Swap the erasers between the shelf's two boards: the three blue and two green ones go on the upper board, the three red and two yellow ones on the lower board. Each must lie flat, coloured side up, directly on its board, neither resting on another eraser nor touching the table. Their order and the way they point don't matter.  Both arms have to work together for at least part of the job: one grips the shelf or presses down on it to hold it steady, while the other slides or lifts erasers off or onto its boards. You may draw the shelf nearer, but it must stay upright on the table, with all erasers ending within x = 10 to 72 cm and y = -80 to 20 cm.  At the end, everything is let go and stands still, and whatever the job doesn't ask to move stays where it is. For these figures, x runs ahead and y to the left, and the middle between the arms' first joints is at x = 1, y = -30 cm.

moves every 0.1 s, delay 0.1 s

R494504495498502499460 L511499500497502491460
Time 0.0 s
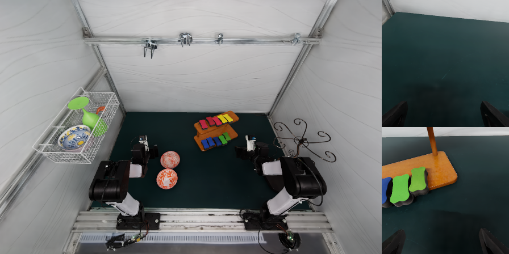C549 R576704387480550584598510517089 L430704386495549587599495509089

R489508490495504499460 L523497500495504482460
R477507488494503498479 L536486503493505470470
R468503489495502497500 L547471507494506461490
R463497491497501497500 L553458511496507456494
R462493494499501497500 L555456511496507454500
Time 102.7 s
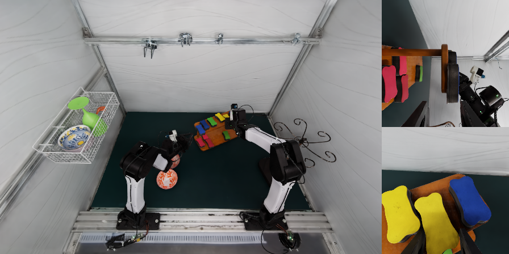C549 R556678420494555583600501506036 L500684393570501571502400500040

R500500500500500500493
R500500500500500500493
R500500500500500500493
R502492496
R504484492499501500490
R505482482
R506479473498501501504
R505475458502500502500
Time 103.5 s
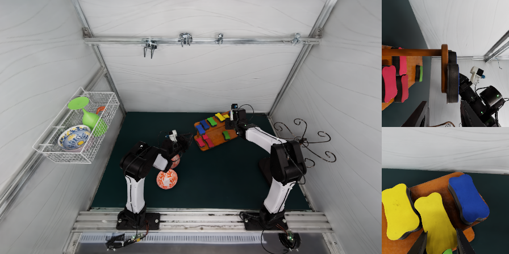C549 R557677418495557582600501506031 L500684393570501571502400500040

R504477448505499502490
R503487443506497502490
R501491446506497502504
R490503462508490502500
R478513476510484501490
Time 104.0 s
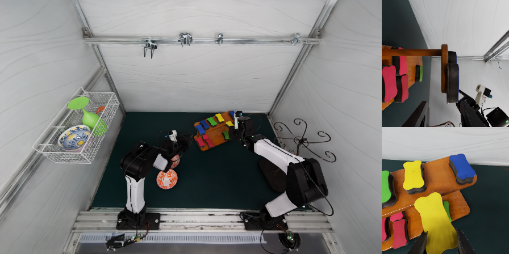C549 R557674398491555583600502509031 L500684393570501571502400500040

R472532490509481501490
R469545497508481501504
R471544508506485501500
R474539514505489501490
R477523523507493502490
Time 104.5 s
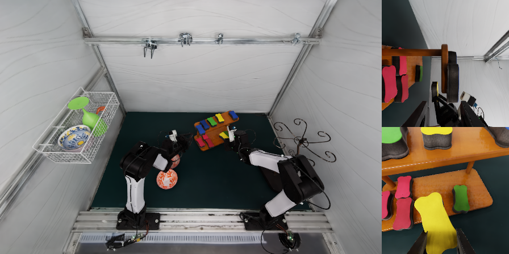C549 R550695393479556580597501525031 L500684393570501571502400500040

R478512528508494502504
R486509523505498501500
R494506517502500501490
R498500509
R499497505502500501504
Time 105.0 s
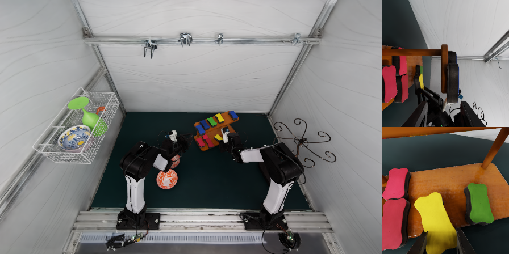C549 R545706399477557579596500528031 L500684393570501571502400500040

R499495505
R499493505503500501490
R499493505
R499493505503500501504
R499494504
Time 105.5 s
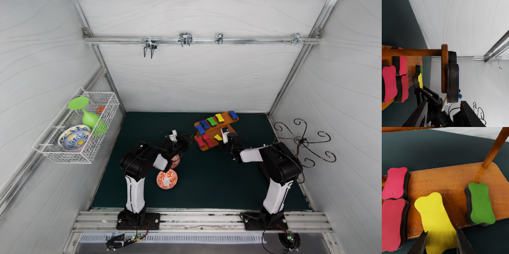C549 R545706400477556579596500528031 L500684393570501571502400500040

R500496503502500501490
R500498501
R501499500500500500504
hold
R501501500499500500490
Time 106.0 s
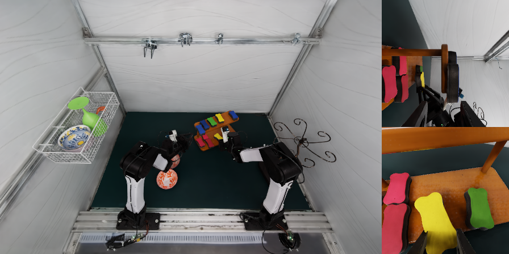C549 R545705401476554581596501528031 L500684393570501571502400500040

hold
R508504501499518500504
R514508502499536501500
R503512506501528502490
R492514507502513503490
